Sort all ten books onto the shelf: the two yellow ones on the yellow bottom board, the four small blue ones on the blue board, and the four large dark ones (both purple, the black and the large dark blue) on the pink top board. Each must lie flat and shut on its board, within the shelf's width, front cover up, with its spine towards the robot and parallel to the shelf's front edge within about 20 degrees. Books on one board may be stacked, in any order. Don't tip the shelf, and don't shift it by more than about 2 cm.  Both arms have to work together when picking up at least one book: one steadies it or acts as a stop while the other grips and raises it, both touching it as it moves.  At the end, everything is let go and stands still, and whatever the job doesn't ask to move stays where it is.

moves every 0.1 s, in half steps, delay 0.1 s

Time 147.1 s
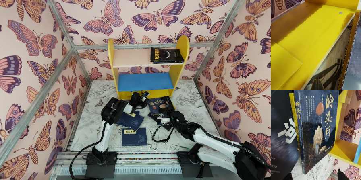C550 R560695351484558580488419557055 L528712398568541561561514422000

L510496473
L508496469
L510492466
L513484465
L517478463505502496500
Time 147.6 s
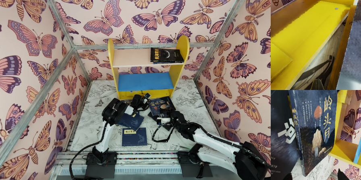C550 R560695351484558580488419557055 L529714394566542562562514423000

L517476459505504496500
L520478455502504497500
L518478462502504497500
L515476467503504495500
L509476475503504495500
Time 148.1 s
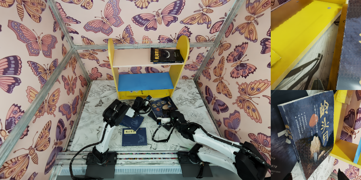C550 R560695351484558580488419557055 L532715390566543562563514423000

L505476482505504496500
L494468487505504496500
L483460486505504496500
L467448478505504496500
L454438475505504496500
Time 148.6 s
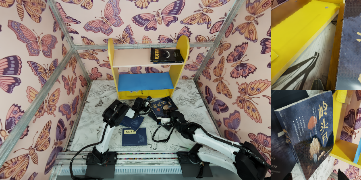C550 R560695351484558580488419557055 L532714387566543562563514423000

L456438476505504496500
L462448482505504496500
L472462481504504498500
L476476477
L478476479
